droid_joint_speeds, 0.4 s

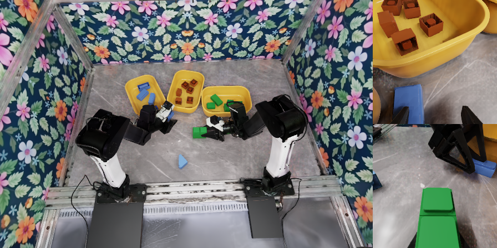R joints 21 112 32 38 -62 -39, 262 -53 37, 2 95 -32, 100 -2 0, 31. L joints -23 102 30 37 17 12, 347 102 34, 59 -57 -56, -70 -72 0, 53. Camera -156 36 896, 48 -1 -88, -4 -100 -1

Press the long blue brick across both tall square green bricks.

[0.00, 0.00, 0.00, 0.00, 0.00, 0.00, 1.00, 0.00, -0.01, 0.01, -0.02, -0.01, -0.01, 0.42]
